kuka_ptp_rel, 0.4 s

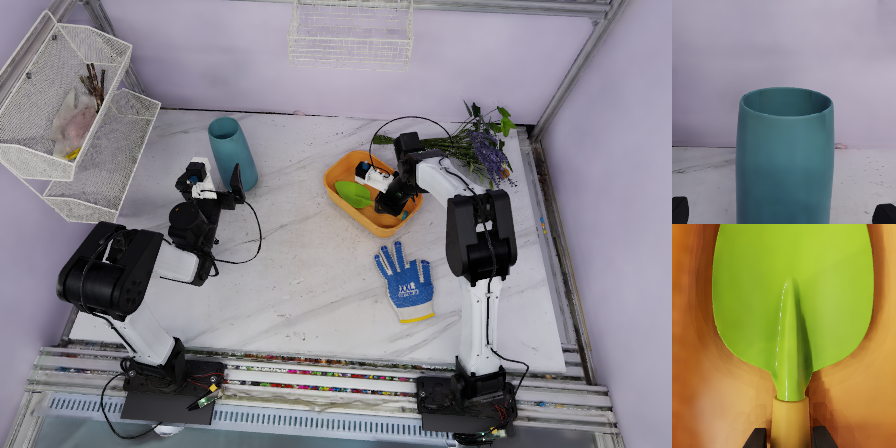R joints 16 128 97 -45 -18 -46, 448 -124 23, 13 35 -93, 90 -43 -3, 21. L joints -9 100 25 79 -8 2, 425 263 177, 100 -1 7, 0 -100 0, 88. Camera -116 -36 915, 49 2 -87, 7 -100 1

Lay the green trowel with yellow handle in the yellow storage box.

R: PTP_REL {A1 -0.16, A2 0.02, A3 0.05, A4 -0.20, A5 -0.40, A6 -0.40}
R: GRIP(0.0)
